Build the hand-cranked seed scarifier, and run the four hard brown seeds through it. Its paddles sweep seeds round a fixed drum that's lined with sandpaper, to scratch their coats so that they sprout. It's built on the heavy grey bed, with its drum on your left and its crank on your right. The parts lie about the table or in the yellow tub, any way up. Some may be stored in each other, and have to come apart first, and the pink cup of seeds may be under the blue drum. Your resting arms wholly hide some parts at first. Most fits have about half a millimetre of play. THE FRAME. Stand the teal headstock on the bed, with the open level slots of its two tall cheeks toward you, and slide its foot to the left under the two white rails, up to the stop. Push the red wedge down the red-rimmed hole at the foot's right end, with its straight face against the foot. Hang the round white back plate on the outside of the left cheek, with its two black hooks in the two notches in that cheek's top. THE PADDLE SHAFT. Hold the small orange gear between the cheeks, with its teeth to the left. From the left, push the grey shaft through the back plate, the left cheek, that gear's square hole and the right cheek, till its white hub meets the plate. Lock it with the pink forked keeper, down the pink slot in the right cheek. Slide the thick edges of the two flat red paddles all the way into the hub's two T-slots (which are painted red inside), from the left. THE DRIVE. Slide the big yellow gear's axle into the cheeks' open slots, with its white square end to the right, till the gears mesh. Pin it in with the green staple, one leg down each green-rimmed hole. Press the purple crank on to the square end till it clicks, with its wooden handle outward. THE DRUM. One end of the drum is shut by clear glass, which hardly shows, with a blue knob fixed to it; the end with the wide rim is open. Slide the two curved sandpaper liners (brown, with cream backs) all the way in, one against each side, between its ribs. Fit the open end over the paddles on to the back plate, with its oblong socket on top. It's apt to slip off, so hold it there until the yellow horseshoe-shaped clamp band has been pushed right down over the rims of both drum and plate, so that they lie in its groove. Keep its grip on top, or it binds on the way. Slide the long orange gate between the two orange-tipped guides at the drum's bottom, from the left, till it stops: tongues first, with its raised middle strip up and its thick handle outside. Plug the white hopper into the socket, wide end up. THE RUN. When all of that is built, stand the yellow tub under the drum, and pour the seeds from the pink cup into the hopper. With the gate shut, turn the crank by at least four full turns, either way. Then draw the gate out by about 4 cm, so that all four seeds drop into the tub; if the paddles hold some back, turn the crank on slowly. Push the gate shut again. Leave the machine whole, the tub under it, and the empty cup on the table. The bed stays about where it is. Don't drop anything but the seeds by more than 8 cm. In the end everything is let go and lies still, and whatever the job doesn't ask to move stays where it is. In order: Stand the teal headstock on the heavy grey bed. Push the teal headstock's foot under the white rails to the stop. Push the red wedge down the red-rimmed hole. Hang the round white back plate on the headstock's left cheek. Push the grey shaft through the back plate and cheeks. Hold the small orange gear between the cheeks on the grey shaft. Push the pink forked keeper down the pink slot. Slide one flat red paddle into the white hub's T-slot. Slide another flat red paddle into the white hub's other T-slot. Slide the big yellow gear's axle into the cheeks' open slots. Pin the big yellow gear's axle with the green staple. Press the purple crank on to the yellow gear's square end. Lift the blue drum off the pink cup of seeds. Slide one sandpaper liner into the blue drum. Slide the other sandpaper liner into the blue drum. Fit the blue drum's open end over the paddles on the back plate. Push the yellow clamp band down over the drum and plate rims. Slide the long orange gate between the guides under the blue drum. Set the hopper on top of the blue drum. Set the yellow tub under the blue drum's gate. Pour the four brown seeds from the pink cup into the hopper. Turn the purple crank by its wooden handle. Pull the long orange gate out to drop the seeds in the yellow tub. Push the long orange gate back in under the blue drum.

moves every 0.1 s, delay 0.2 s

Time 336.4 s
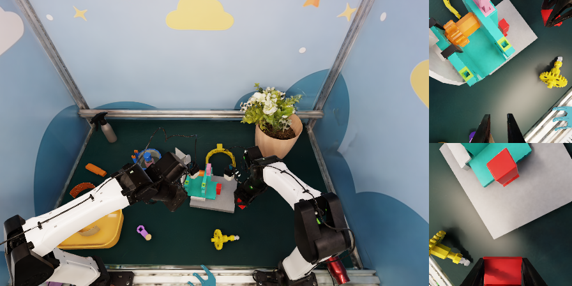C551 R526707346466594500563523574042 L475678335531590531569501428020

R481476491488524513490 L517489494504472481500
R481476490488523513490 L517488494504473480500
R480476490488523513490 L517487494504473479500
R480476489487523513490 L517487494503474479500
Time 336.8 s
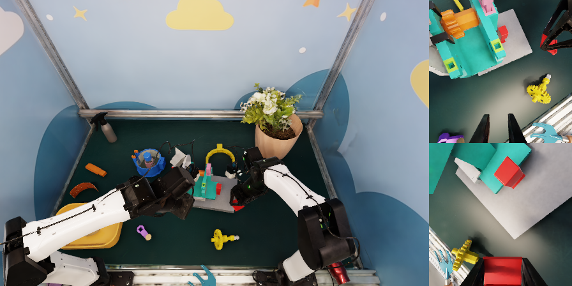C551 R521702342456590498577539551042 L481679330532586540585492449022

R480475491486522513490 L517487495502475478500
R480474492486522512490 L517487495502475477500
R481474492485521512490 L516488494501476476500
R480474491485521512490 L516487494501477476500
